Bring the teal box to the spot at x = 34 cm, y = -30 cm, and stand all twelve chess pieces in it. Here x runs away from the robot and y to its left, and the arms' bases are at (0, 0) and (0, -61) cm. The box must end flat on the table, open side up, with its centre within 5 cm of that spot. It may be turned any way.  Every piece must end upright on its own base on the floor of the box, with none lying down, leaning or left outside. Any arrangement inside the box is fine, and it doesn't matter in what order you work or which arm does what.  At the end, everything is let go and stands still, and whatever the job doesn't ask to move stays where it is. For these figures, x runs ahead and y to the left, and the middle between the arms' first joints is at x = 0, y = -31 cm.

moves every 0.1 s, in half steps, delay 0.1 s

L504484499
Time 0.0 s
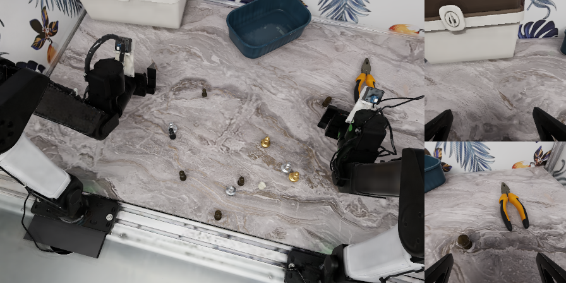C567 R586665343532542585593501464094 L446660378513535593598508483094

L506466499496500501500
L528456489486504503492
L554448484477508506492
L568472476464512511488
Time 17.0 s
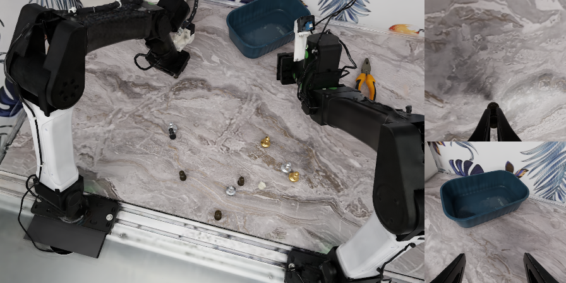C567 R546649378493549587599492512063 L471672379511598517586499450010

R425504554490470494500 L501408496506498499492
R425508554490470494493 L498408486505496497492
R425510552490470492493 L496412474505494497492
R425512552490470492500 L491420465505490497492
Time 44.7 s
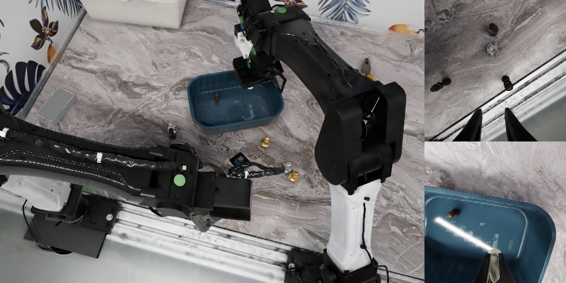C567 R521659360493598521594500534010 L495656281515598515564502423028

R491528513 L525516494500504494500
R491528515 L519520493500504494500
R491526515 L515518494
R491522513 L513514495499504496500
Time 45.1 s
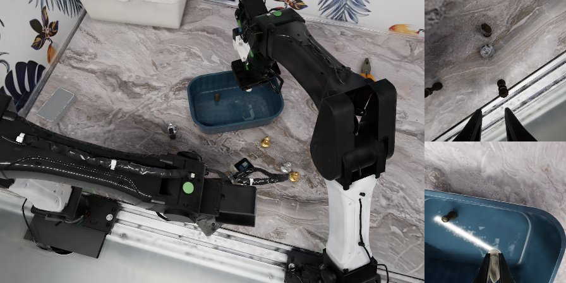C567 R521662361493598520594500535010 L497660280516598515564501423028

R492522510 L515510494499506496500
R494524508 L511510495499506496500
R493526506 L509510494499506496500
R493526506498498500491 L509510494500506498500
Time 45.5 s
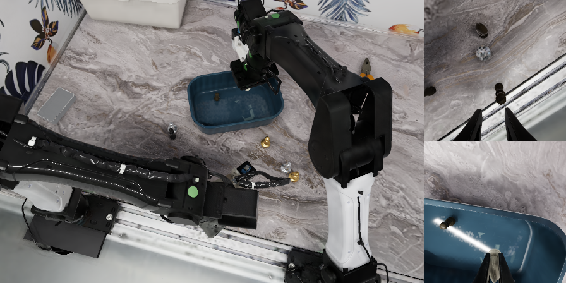C567 R520664362493597521594500535010 L498662280517597515564500423028

R495522503 L509504494500506498500
R496516501 L507500494500506498500
R496510501 L503494495500506498500
R496508501 L501492498500506498500
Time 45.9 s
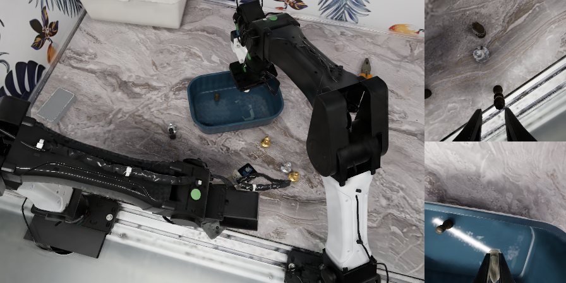C567 R520666363493598521594500535010 L499664280517597515564500423028

R496508501 L501494498
R496508501 L501494498
R496508501 L501494496
R496508501 L501494496
R498508500 L500494498
R498508500 L500494498
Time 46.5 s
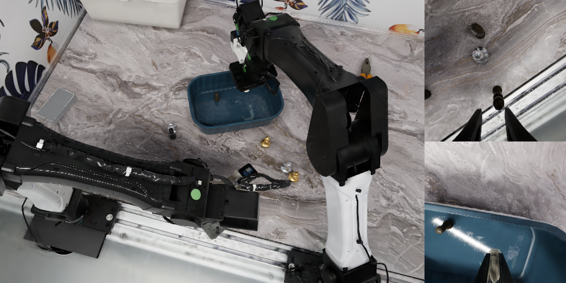C567 R520666362493598520594500535010 L499664279517597514563500422028

R498504500 L499492496
L501492496
L501492498
L501492498
L501492498
L501492498
L501492496
L501492496
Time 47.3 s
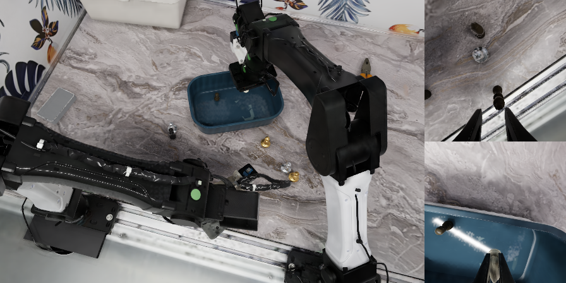C567 R520667363492598520594500535010 L499664280517597514563501422028

L501492498
L501492498
L501492498
L501492498
L501492498
L501492498
L501492498
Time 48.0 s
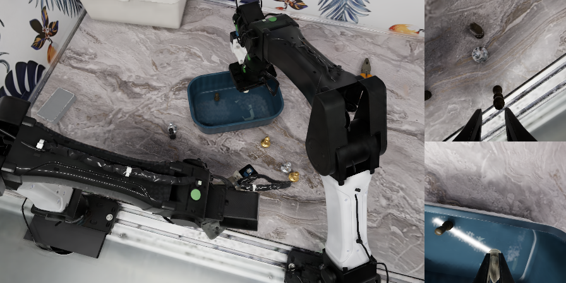C567 R520667363492598520594500535009 L499664279517597514562501421028

R499516502 L503512497
R500528506 L505528495
R498536509 L507540494
R498534509 L505544495
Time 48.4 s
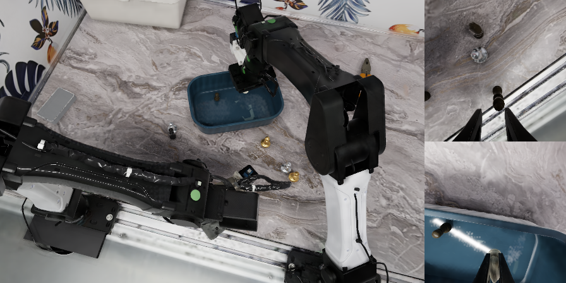C567 R519671363493598519594500535009 L499666279518597514561500421028

R500518508 L505536497
R500510508 L505534497
R500508508 L505532497
R502512508 L503534497
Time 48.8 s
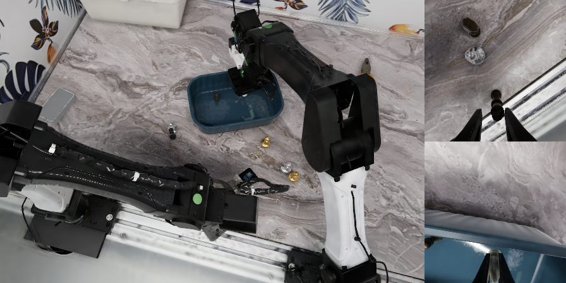C567 R519673364492598520593500536009 L500669279519597514561500421028

R501516506 L499536496
R503518505 L499534496
R503516505 L499534496
R503510505 L500530498
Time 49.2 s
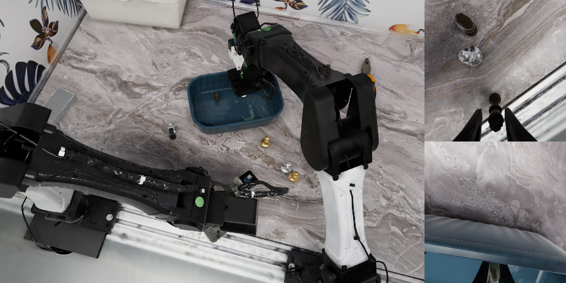C567 R519676365492598520593500536009 L500672279519597514561500421028

R503506503 L500524498
L498520499
L498518499
L496518499
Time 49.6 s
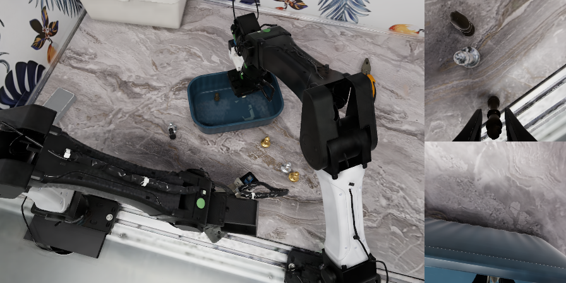C567 R519676365492598520593500536009 L501672278519597514561499421028

L494518500
L494518500
L494518500
L494518500
L494518500
L496516499
L498510499
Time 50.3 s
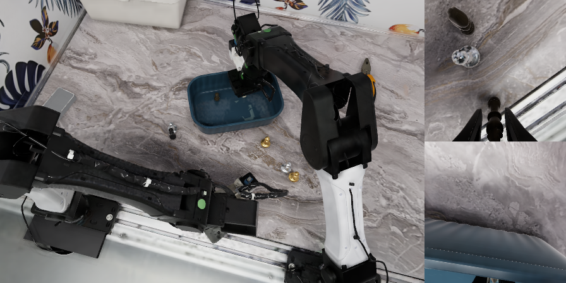C567 R519677365492598520594500535009 L500674279518597514561501421028

hold
hold
hold
hold
R500498500500500500514 L500500498500498500472
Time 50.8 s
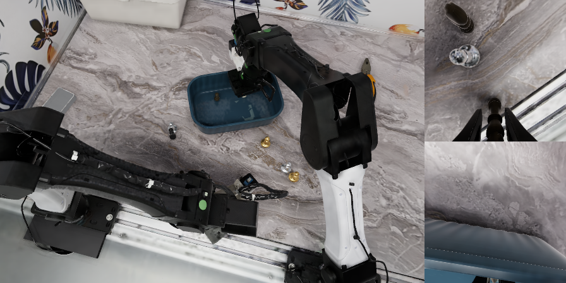C567 R519677365492598520594500535009 L500675278518597514561501421028

R500498500500500500514 L500500500500498500472
R500498500500500500512 L500500500500498500488
L500500502500498500488
L500500502500498500488
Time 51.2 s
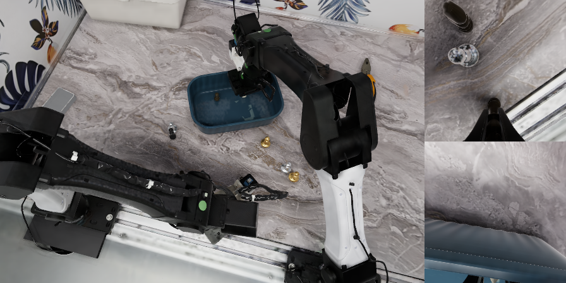C567 R519677365492598520594500535022 L500675278517597514561501421014

hold
R500488500 L500482502
R498476500 L500462502
R499458502 L502426501
R497438505 L506392500
R496414507 L506358509499492494490
R497402505 L496344517499486496490
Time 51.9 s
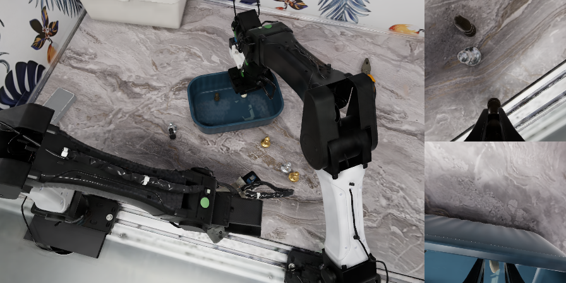C567 R519672366492598520594500535022 L502664278518597514561500421014

R501404496 L481382546500476500490
R505410486 L465428573501468504490
R510416481500502498500 L456466594500464508490
R520430466500504498500 L461478597501462506490
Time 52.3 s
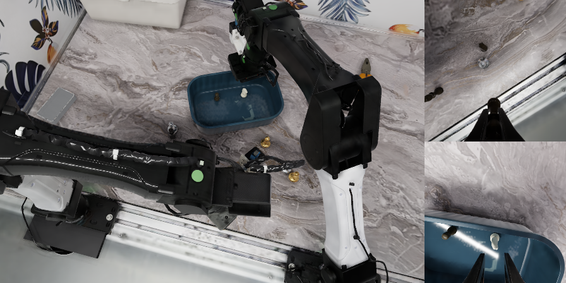C567 R519662366492598519594500535022 L501652286516597516571500430014

R530436457502506500500 L470476592500464500490
R538442447504508501500 L475474589501466498490
R540444446507508502500 L478476590501466496490
R536450454511508503500 L480476590501466496490
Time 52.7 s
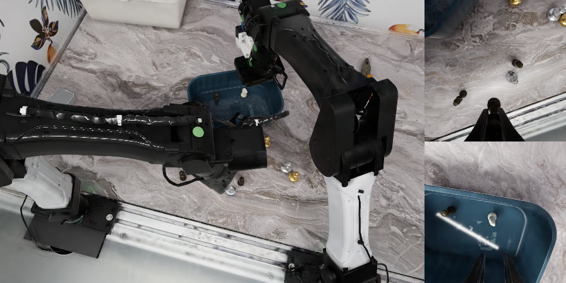C567 R525658357494599515594500534022 L497652301510598518583501445014

R533456459513508503500 L481474589503466495490
R529462460513510503505 L483474589503466495490
R526464458513510503505 L486476590503466495490
R526462458515510502500 L486480592501466498490
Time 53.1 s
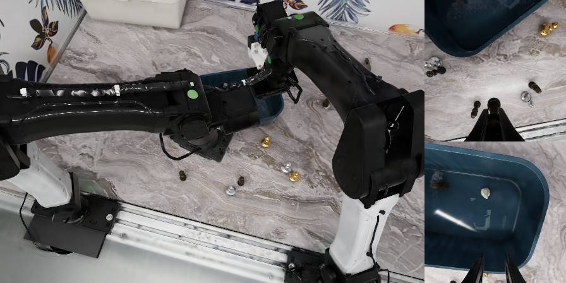C567 R531657346495599515595500531026 L494650318508597521593500463014

R522462457516510504500 L484486593502466500490
R520464456513512503500 L484488591502466500490
R518466456513512503500 L483486589502466500490
R512470451513512503500 L484486591502466500490
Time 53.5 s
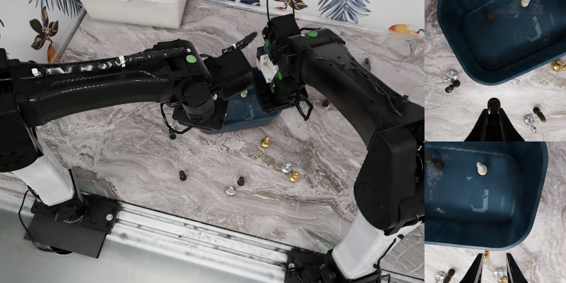C567 R533656338494599516596501529026 L492650330505598522598500479014

R509472448511512501500 L484486593502466500490
R505472447511512501500 L481488589502466500490
R496482453513512501505 L483500587502466500490
R488494453510512499505 L486510584502466501490
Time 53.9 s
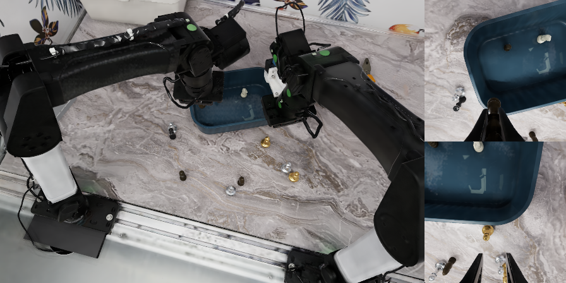C567 R535655328494598517597501525028 L490650345502597522600499497014

R486502460510512499500 L489518579502468501490
R489494480510510499500 L492510556502476501490
R494498501513510501500 L497514536504482501490
R495498514513508501500 L503516526506488499490
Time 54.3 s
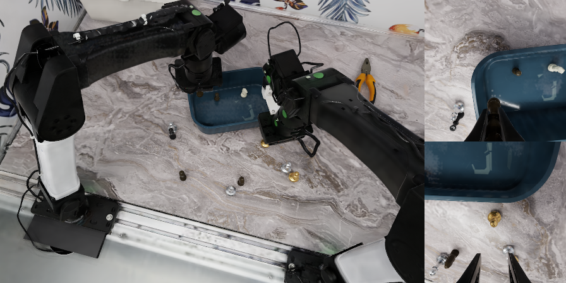C567 R534659322495599516597501523030 L489656353497598520600501509014

R496504516513508501500 L508520525506488499490
R497506513510506499500 L506524523506490500490
R497506513510506499500 L501524520504490501490
R497504511508506498500 L499520519504492501490
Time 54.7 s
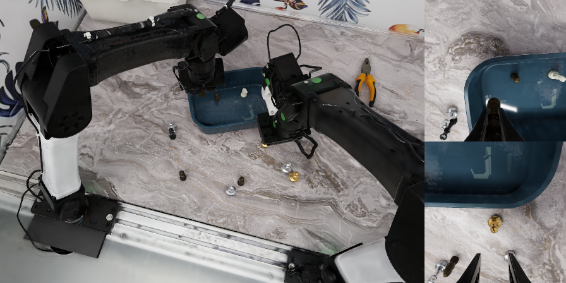C567 R533661323495598518598501521030 L491659355498598521599500513014

R497506511506506499500 L496518517504492501490
R496506509506504499500 L496518516505492503490
R498510507505504497500 L494518516503492503490
R497510505503504497500 L494518516503492503490
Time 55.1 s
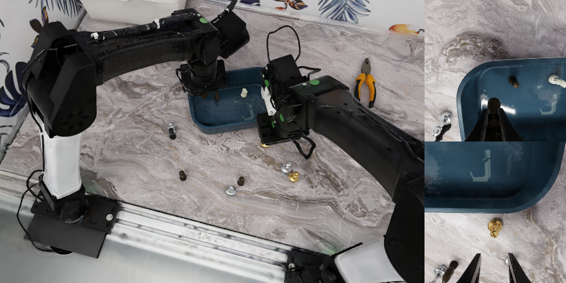C567 R533663324494598520598501521030 L492662356498598521599499515014

R498506507503504497500 L493514514503494503490
R498502507503504497500 L491508513503494503490
R499498504504504499500 L490502511505496503490
R499496504504504499500 L488502509503496503490
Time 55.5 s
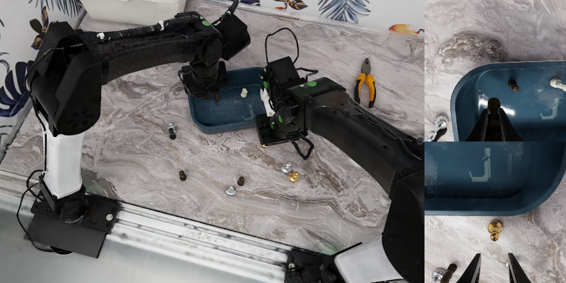C567 R533664324495598520598501521031 L492664356498598521599499516014

R499496502503504497500 L488502509503496503490
R500496502 L490498511503496503490
R500496502 L490498511503496503490
R499496502 L488498511503496503490
R499496502 L488498511503496503490
R499496502 L490498511503496503490
R499496502 L488498509503496503490
R500496502 L488498511503496503490
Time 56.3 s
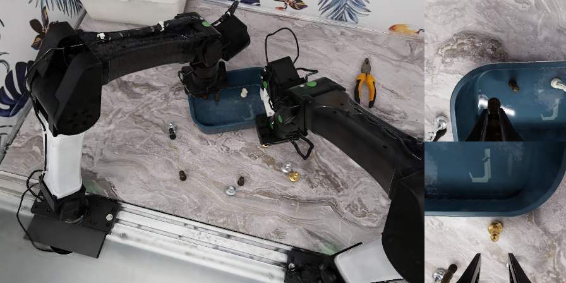C567 R533664324495598520598501520031 L492664356498598521599499516014

R500496502 L488498511503496503490
R500496502 L490498511503496503490
R500496502 L488498511503496503490
R500496502 L488498511503496503490
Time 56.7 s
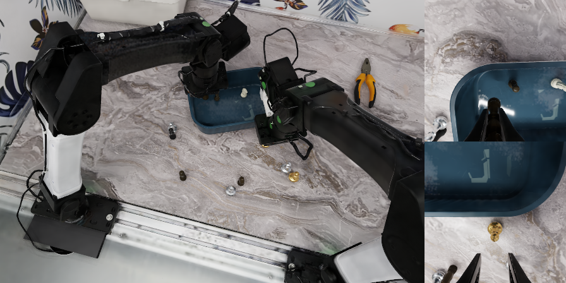C567 R533664324496598520598500520031 L492664356498598521599499516014

R500496502 L490498509503496503490
R500496502 L490498511503496503490
R500496502 L488498511503496503490
R500496502 L488498509
L490498511
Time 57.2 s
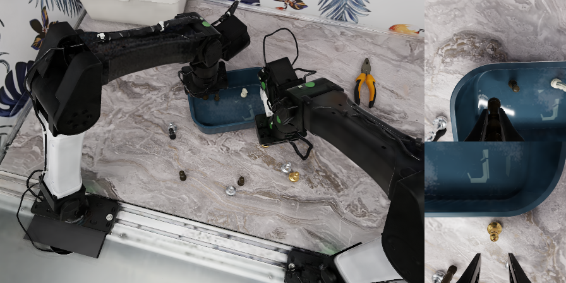C567 R533664324496598520598500519031 L492664356498598521599499516014

L488498511
L488498511
R499496502 L488498509
L488498509
L488498509
R497516505 L491514513
R496532507 L491526515
R496544507 L491536515
R499550504 L493536512
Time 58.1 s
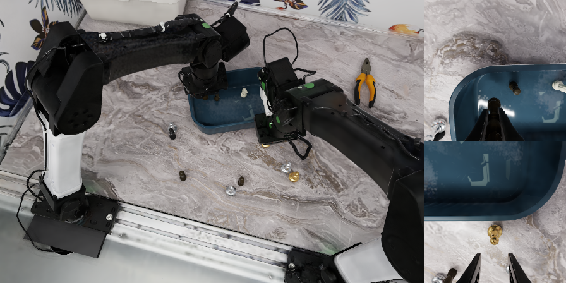C567 R533666325496597522598500519031 L492667357497598521599499517014

R499538502 L495524512
R499530504 L497516513
R499526504 L497514513
R500530502 L495516512
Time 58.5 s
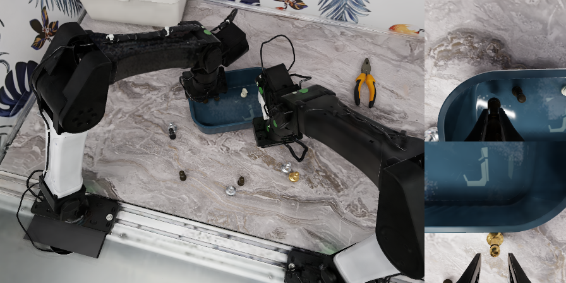C567 R532670326496597522598500519031 L492670357497598522599499517014

R500532500 L492520510
R500532500 L492520510
R502532500 L493518512
R502528500 L495514512
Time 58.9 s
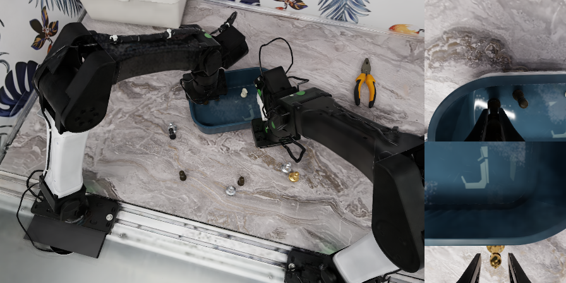C567 R532673327496597522598500519031 L492673357497598521599499517014

R503522497 L494508510
R503516497 L492506508
R503514495 L492504508
R503514495 L491504506
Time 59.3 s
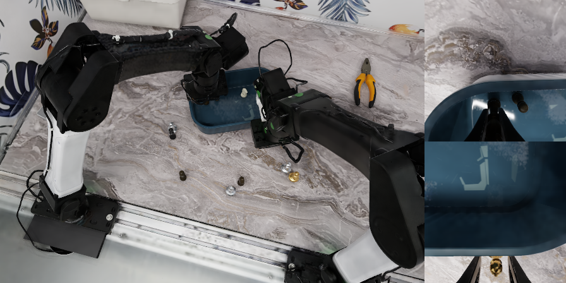C567 R532674327496597523598500519031 L492673358498598522598499517014

R504514493 L491504506
R504514493 L491504506
R504514493 L491504506
R504514493 L491504506
R504514493 L491504506
R505514495 L493502504
R503510497 L496500501
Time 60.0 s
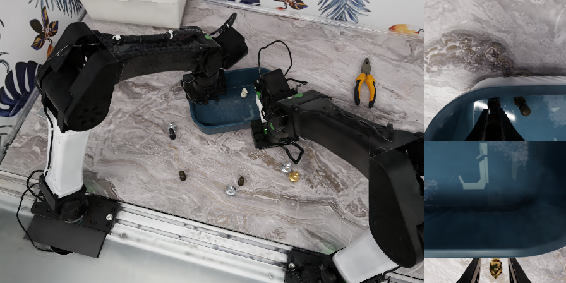C567 R532675326496598521598500519031 L491674359496597522598500518014

R502504500
hold
hold
R500500500500500500469 L500500500500500500514
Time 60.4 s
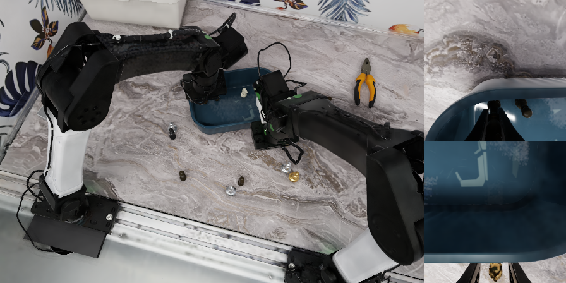C567 R532675326496598521598500519031 L491674359496597522598500518014

R500500500500500500469 L500500500500500500512
R500500500500500500487 L500500500500500500509
R502500500500500500488
R502500500500500500488
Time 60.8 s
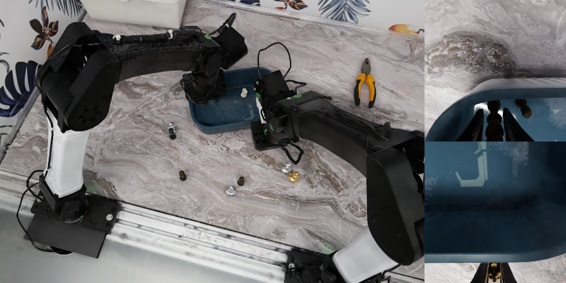C567 R532675326496598521598500519012 L491674359496597522598500518025

R500500500500500500488
R500488500 L500480500
R500476500 L500462500
R500454502 L500426500500502500500
R500432502 L505390503
R498404507 L499372480503514497500
R498384507507500502490 L485368450501526498500
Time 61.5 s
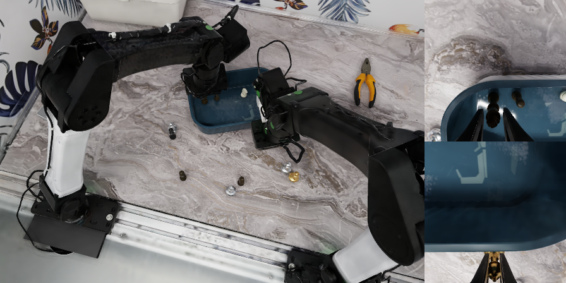C567 R532671326497598519598499519012 L492665359496597522598500518025

R499384513507500502490 L469400419500536500500
R502396516 L469432405500542500500
R503416514 L471468404498542500500
R503442528 L479482410498542500500
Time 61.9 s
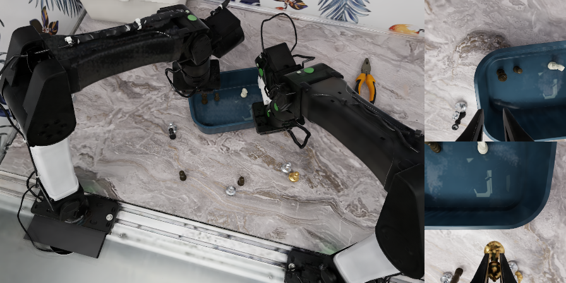C567 R530655331495597524598500519012 L485655345497597522600503499025

R504464547 L485482417501542496500
R504482557 L493476423502542491500
R503492561 L494472421501542487505
R502490564 L494474421501542487505
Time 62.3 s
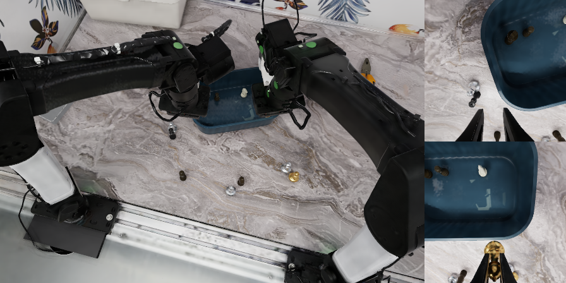C567 R531653339497597522598499517012 L481655334499598522598505482026

R499486562 L494478421501540487500
R498486566 L493480417499542490500
R496488567 L493480417499542490500
R495490563 L492482420499540490500
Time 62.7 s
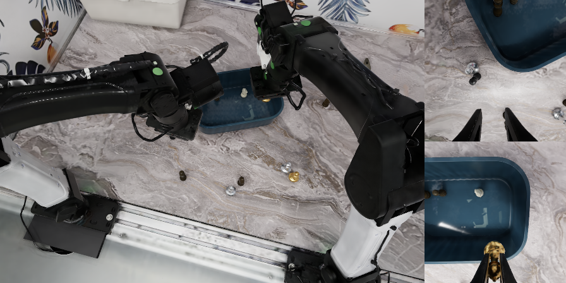C567 R530653352497597523599499517012 L478654320505598522592504461029

R496506557 L489486418498540490500
R497520546497496503490 L489488416498540490500
R496528542497496503490 L489490418498538492500
R497516530497496503490 L496488443498526492500
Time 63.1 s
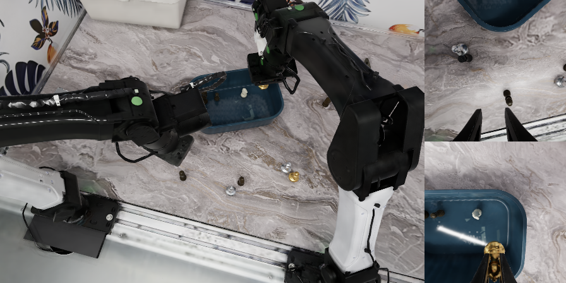C567 R530656359498597522599498517012 L475654309510597520584503446029

R495514522 L504504466496518493500
R495510514501496504490 L508520482497514495500
R495512514501496504490 L511528485497514495500
R495518514501496504490 L517522487496514493500
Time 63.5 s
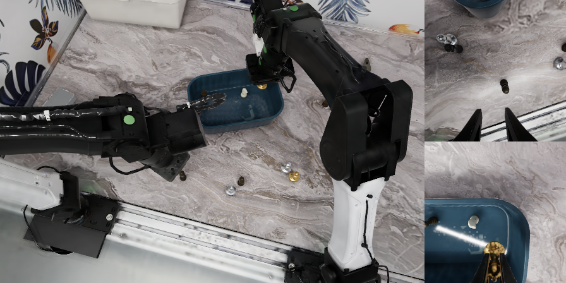C567 R530659361499598521598498517012 L473657305509598519580504440029

R495520514 L524516488498512490500
R495520512 L524514488498512490500
R496518509 L521514486496512491500
R498518507 L519512487496512493500
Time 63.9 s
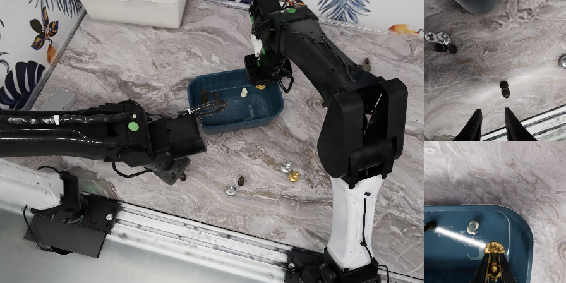C567 R529662363498598522598498517012 L474661305511598519578503438029

R498518507 L519512487496510493500
R497520505 L519510487496510493500
R499516502 L517504485496508493500
R498512500 L515500488496508493500
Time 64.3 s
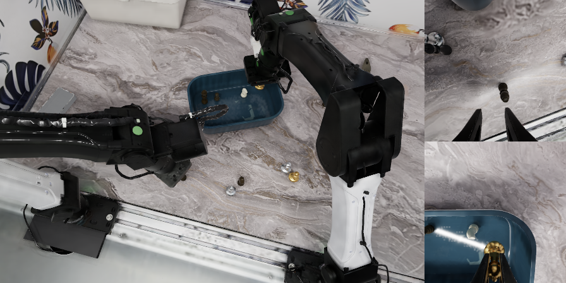C567 R529664364498598522598498517012 L475663304511598519577503436029

R500508500 L514496488496508493500
R500508500 L512496489497506495500
R500508500 L510496489497506495500
R500508500 L510496489497506495500
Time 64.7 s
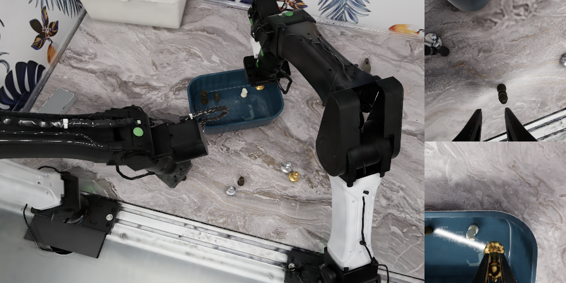C567 R529664364498598522598498517012 L476663304512597519577503436029

R500506500 L510496489497506495500
R500506500 L510494489497506495500
R500506500 L510494489497506495500
R500506500 L508494490497506495500
R500506500 L508494492497504495500
R498504500 L506494492497504497500
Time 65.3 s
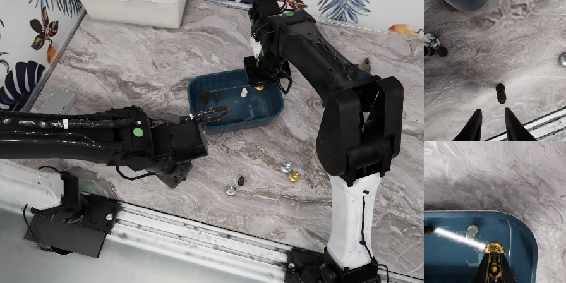C567 R529664364497598521598499518012 L476663304513597518576502435029

L506494492497504497500
L506494492497504497500
L506494492497504497500
L506494492497504497500
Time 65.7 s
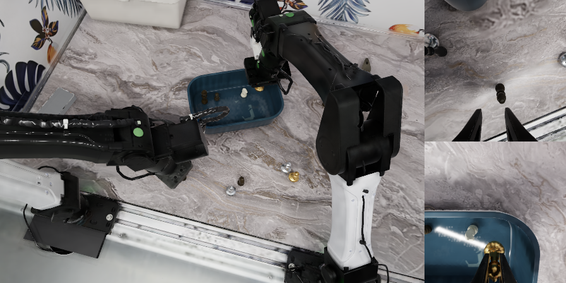C567 R529665364497598521598499519012 L476663304513597518576502435029

L506494492497504497500
L507494494
L507494496
L506494499
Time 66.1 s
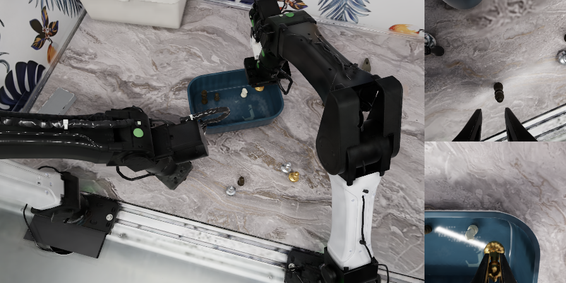C567 R529665364497598521598499519012 L476664303513598517575501434029

L506494499
L504494499
L504494501
L504494501
L504494501
R499512504 L509512502
R500526506 L511528501
R500534506 L511540501
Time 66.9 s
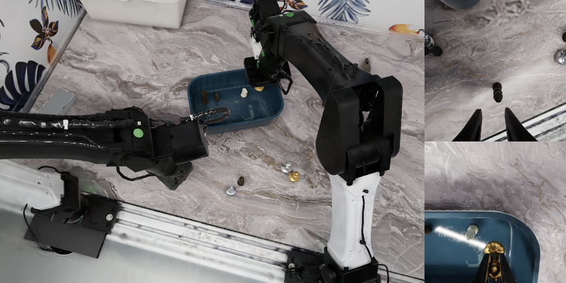C567 R529665364496598522598499519012 L477665303514598517575500434029

R502540501 L509542502
R503536497 L511526501
R503532495 L513518503
R503528497 L513516503
